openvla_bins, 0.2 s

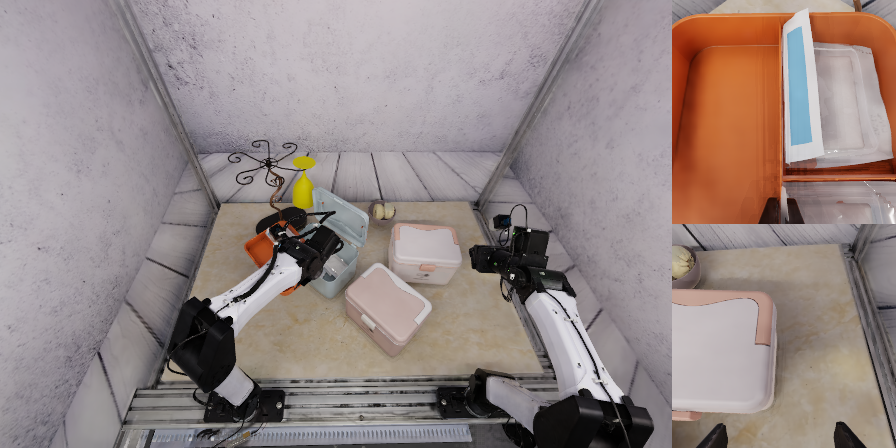R 415 80 797, 3 -15 99, 100 4 -3, 61. L -142 104 830, -45 1 89, 75 -53 39, 2. Camera 900, 1 -65 -76

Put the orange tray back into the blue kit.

128 128 128 128 128 128 174 144 121 136 132 124 123 0
